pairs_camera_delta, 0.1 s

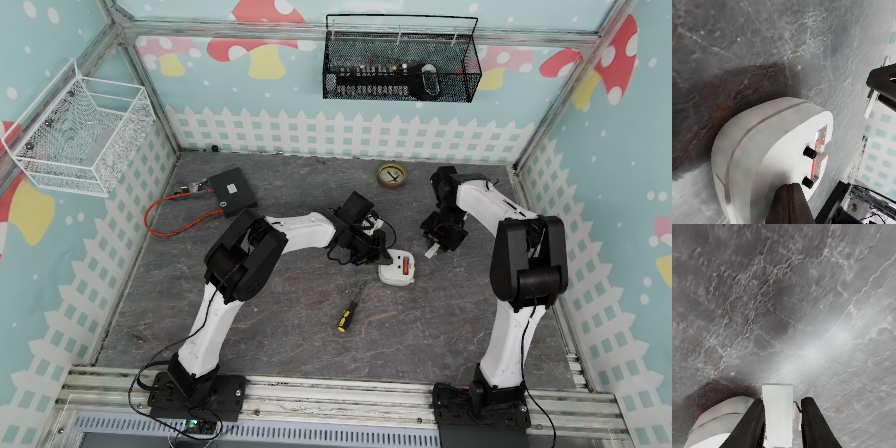R 264 64 951, -2 59 81, 73 56 -39, 21. L 136 95 940, 73 46 50, 67 -36 -65, 3. Camera 875, 2 -57 -82

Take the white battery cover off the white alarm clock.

R: position x=+15 y=+2 z=+20 rotation rx=+0.1 ry=+5.6 rz=+8.0 grip=-6 | L: position x=-13 y=+22 z=+16 rotation rx=-2.3 ry=-4.0 rz=+2.0 grip=+1
